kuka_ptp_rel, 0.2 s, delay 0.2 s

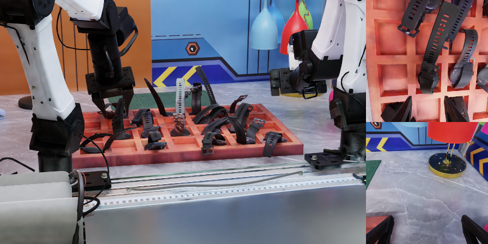R joints 4 89 19 46 11 3, 374 -317 82, 91 -15 -40, -14 -99 4, 96. L joints -34 70 43 -42 -2 -32, 220 167 88, 32 -15 -94, -5 -99 15, 46. Camera -1071 299 471, 93 -21 -30, -22 -98 0

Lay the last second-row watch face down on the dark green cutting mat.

L: PTP_REL {A1 0.03, A2 0.79, A3 -0.89, A4 1.55, A5 0.01, A6 0.01}
